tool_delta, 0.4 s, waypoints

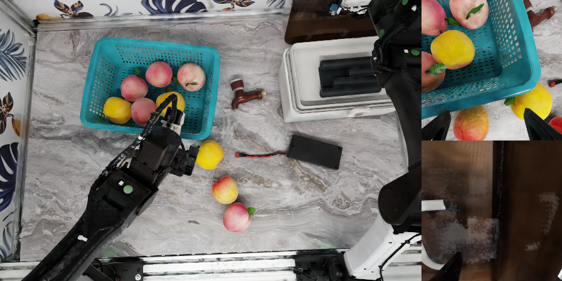R 327 507 462, -11 18 98, -2 -98 18, 71. L -101 665 114, 19 83 52, 95 -1 -32, 88. Camera 787, -2 98 18, 100 2 0

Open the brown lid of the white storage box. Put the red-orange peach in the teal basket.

R497516476499497502501 L453475480496511507501
